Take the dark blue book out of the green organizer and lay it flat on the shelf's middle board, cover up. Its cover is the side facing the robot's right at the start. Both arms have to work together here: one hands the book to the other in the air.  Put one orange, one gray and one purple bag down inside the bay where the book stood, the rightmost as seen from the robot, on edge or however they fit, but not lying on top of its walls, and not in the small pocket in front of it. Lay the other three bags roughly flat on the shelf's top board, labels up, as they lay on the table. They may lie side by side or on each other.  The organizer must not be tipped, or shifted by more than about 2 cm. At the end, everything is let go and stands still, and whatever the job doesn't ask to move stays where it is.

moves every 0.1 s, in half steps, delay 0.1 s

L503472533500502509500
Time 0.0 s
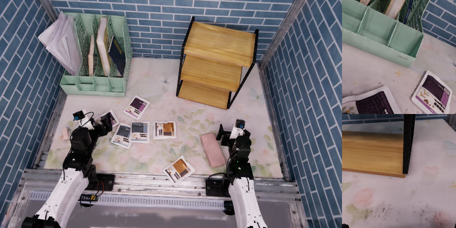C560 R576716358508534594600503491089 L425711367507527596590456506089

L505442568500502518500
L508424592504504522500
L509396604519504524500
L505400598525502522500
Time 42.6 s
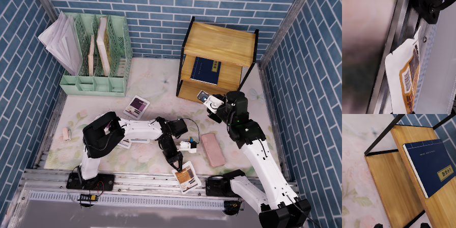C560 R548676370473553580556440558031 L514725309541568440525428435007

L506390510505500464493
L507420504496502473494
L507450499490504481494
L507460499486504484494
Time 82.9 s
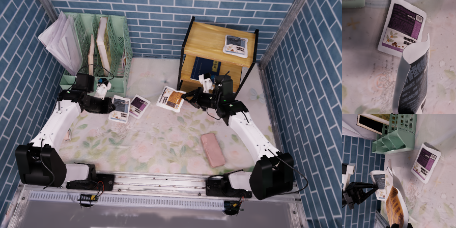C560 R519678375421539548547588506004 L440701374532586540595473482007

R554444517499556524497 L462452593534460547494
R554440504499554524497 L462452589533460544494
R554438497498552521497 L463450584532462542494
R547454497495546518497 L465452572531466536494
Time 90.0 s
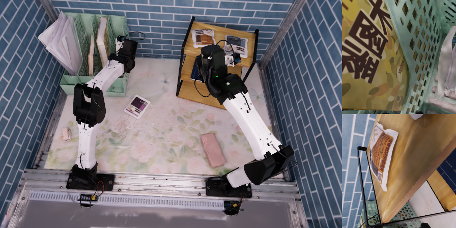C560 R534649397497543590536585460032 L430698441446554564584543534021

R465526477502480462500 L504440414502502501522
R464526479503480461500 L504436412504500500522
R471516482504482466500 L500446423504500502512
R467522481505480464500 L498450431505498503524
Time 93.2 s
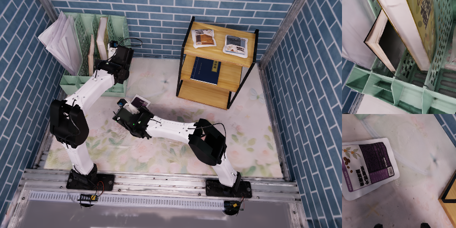C560 R472711376500562579562438549032 L429683417446553566583543534088

R463548494492474442500
R462548496490474441500
R464550495490474441500
R475564496489476443500
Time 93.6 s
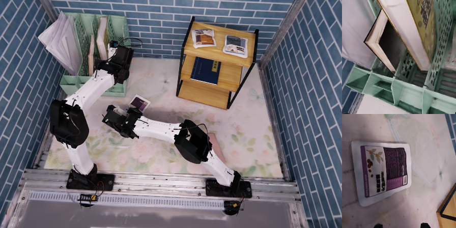C560 R463717377504564577540428557032 L429683417446553566583543534088

R488578493488480446500
R503582490490486454500
R509578491492492464500
R514560491493496474500
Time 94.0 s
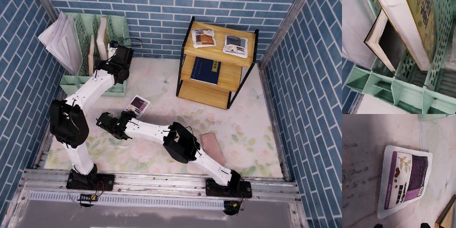C560 R460728376511566574520425563032 L429683417446553566583543534088

R508544493496498482500
R507534495497498485500
R505532494498498487500
R512528507498498487500
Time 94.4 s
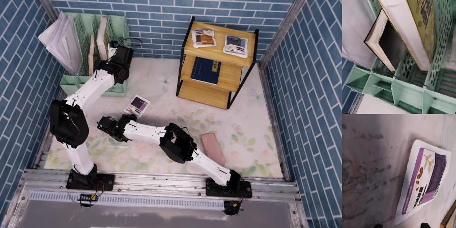C560 R461733376513567573517425565032 L429683417446553566583543534088

R522524518498498487500
R530520529498496490500
R540522537498496490500
R554518540497488492500
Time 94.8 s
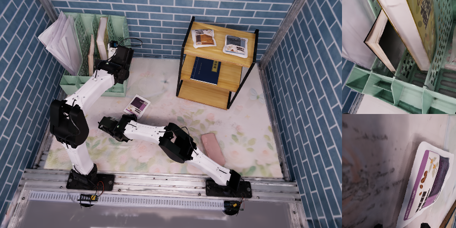C560 R462734379513565575514424563031 L429683417446553566583543534088

R563518540493480492500
R562518541492472494500
R548518546492466498500
R522516532492472498500
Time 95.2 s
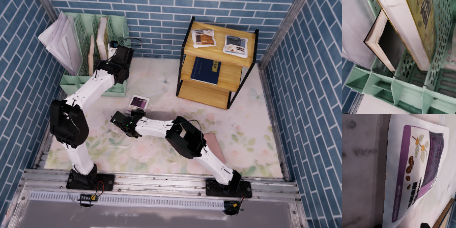C560 R473734386509564576507423564031 L429683417446553566583543534088

R503516515492480498500
R490506481492486498500
R493494453494490499500
R494466443497492505500
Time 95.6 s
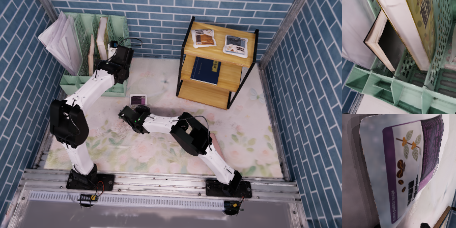C560 R475734389505564576503423564031 L429683417446553566584543534088

R493440440501492512500
R495434459503496515500
R481422481504510518500
R468428492503520515500
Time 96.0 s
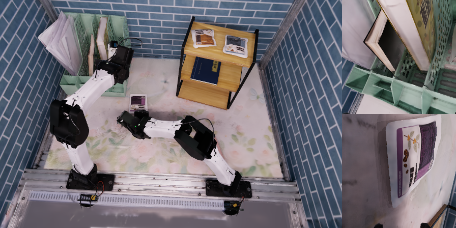C560 R473726382500563577505423563031 L429683417446553566584543534088

R471444496502520510500
R474472493500518504500
R488510489494516495500
R489522494493514492500
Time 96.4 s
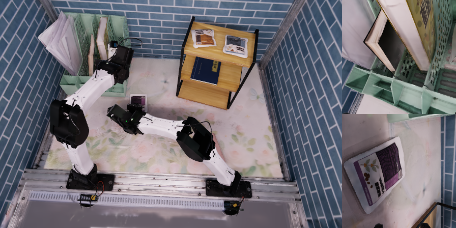C560 R465715383500561579518422560031 L429683417446553566584543534088

R489516494492512494500
R492508494494510495500
R493502492496508495500
R495506493496508495500
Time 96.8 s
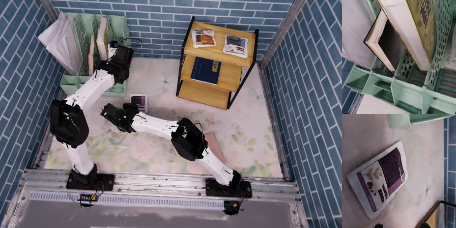C560 R461714383503562578521423560031 L429683417446553566584543534088

R496512491496508495500
R495512493496508495500
R495512493497506494500
R500514491497504494500
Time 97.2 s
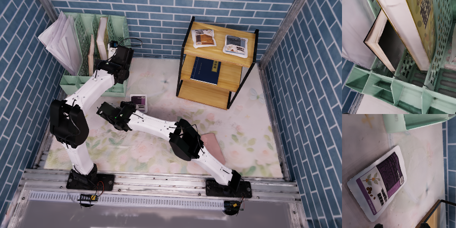C560 R459713384505563578524424560031 L429683417446553566584543534088

R505516491497504492500
R509518491497502492500
R505516494498502495500
R505516494
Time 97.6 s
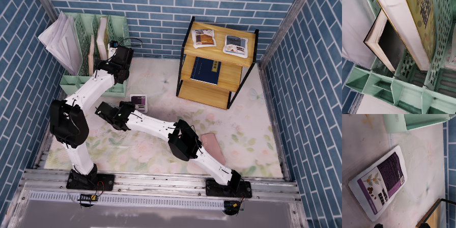C560 R459713383506563577523424560031 L429683417446553566584543534088

R505516494
R505514494
R505514496
R505514496
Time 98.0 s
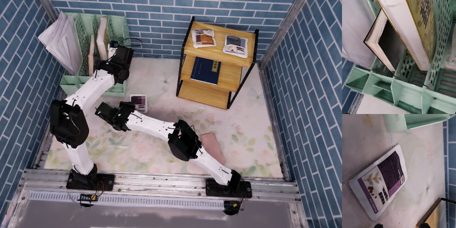C560 R459713383507563577523424560031 L429683417446553566584543534088

R504510497
R503506499
hold
hold
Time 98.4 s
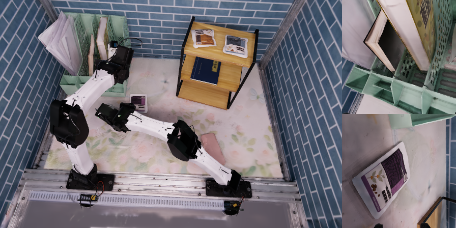C560 R460715382508564577522424561031 L429683417446553566584543534088

hold
R497528505498498495500
R494558511497496489500
R493578514494494486500
R492580516494492486500
R491558513496494491500
